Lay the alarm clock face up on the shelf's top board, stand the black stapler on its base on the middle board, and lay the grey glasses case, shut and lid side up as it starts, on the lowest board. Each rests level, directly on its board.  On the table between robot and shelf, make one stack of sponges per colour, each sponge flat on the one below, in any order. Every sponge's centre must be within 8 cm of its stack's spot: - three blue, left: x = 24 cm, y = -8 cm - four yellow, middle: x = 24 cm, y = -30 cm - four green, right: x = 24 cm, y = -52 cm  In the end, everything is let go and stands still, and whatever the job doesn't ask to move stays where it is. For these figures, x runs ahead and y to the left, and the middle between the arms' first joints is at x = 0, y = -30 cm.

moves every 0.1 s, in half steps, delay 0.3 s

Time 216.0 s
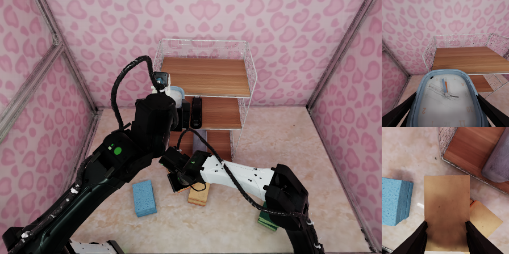C550 R489699349482592534590501544056 L483607365509526596600500490088

R543470490510536500490 L527482537500502500490
R541468491510536500490 L525486539500504500490
R541470491510538500490 L520492541
R543470490510538500490 L515490546500502500490
R545470490510538500490 L511492547
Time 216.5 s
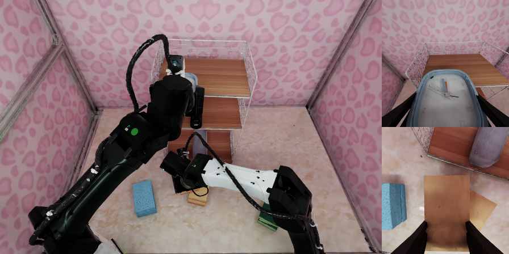C550 R494699346490593536597501526056 L492602372512526596599499488088

R545472490510538500490 L510496545500502500490
R542472488512538499490 L508498543
R540472489512536497490 L506498544502502502490
R539474489512534497490 L504498544
R537474492512532499490 L504498544504502499490
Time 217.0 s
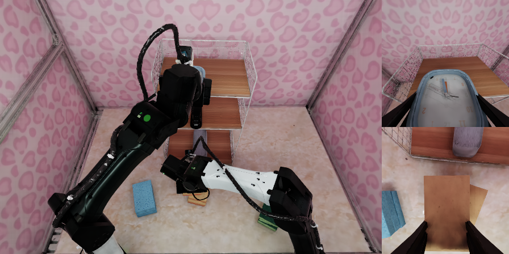C550 R498700344498593537600500506056 L497602380515526595599498485088

R534476496512530499490 L504492546
R532478497512528499490 L504488546505502497490
R530482495512524497490 L502486545507502496490
R526486496512520497490 L500488543507502496490
R524492497512516497490 L499490541505502497490
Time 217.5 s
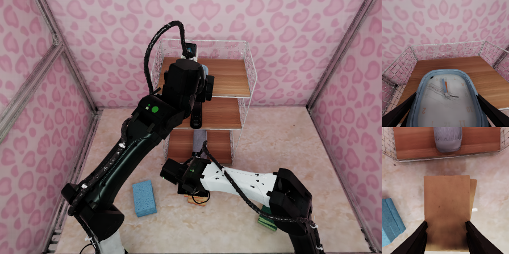C550 R501700342504593538599501488056 L500606388517528594598500483088

R522496499511512495490 L499488541507500496490
R523500501511510495490 L499490539507500496490
R517500504511508495490 L494494538507500496490
R517498504511506495490 L492488528507498496490
R515500505511504495490 L492488527507498496490
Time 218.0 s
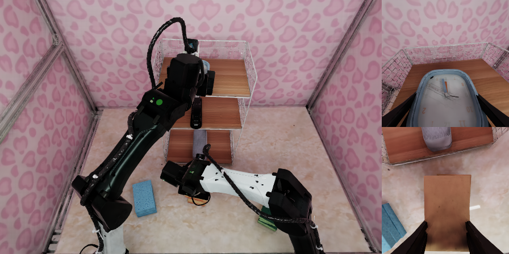C550 R502701341506592538598502479056 L501608395519528594598499480088

R517502502511502493490 L493490524507498496490
R517502502509502494490 L493492524507496496490
R515498505509502494490 L491492523507496496490
R515498505509502494490 L492500520504496499490
R519502502509502494490 L492508520
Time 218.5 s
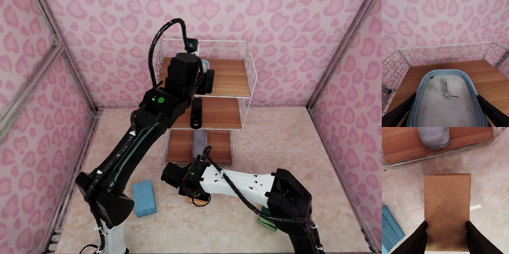C550 R503703341507592538597502477056 L501609399520527594598499480088

R521504501508502492490 L491516523
R521504501508502492490 L491518523
R517496502508502492490 L490512519
R517496502508502492490 L491502514
R517496502508502492490 L491498512
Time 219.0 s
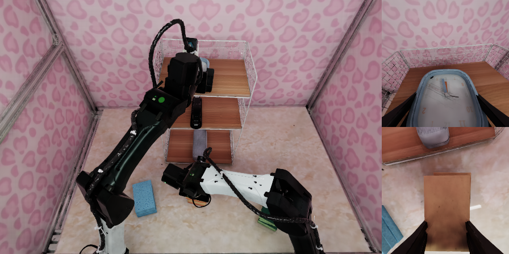C550 R503704341507592538597502477056 L501610400520526595598499480088

R517496502508502492490 L491498512
R517496502509502494490 L491498512
R513496501507502494490 L492500510
R507492503 L495500507
R500490502 L499502504
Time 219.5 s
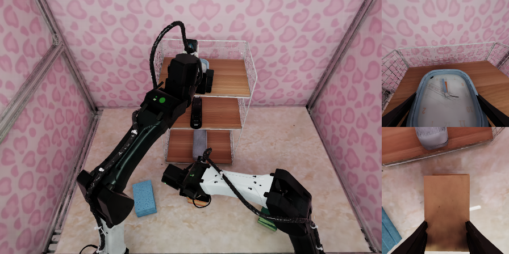C550 R504704341509592539597501477056 L501610401519526595598499480088

R498490502
R498492500
R498492500
R498492500
R498492500
